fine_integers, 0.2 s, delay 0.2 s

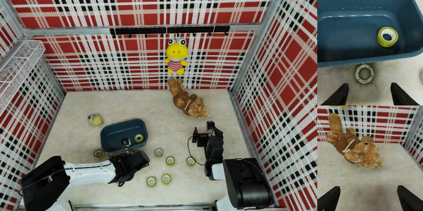R 383 -299 113, 97 -4 -24, -3 -100 4, 86. L 273 75 48, 69 6 -72, 16 -99 7, 64. Camera -101 -70 904, 63 1 -78, -1 -100 -1
38344,-29858,11266,24387,38,19015,8640,27304,7463,4803,28928,2697,11763,6360

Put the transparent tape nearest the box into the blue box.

38346,-29858,11278,24384,37,19020,8640,27732,8026,5580,28662,3219,12466,6394
